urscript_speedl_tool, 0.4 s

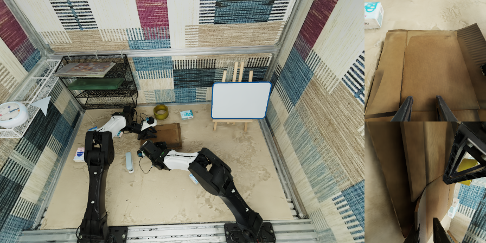R -135 867 515, -5 62 78, -6 -79 62, 19. L -182 876 603, 82 58 5, 6 0 -100, 28. Camera 901, -2 79 62, 100 3 0

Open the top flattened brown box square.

speedl(in_tool([0.001, -0.001, 0.000, 0.00, 0.00, 0.00]), a=5) # right
rq_move(201) # right
speedl(in_tool([0.000, 0.000, 0.000, 0.00, 0.00, 0.00]), a=5) # left
rq_move(178) # left
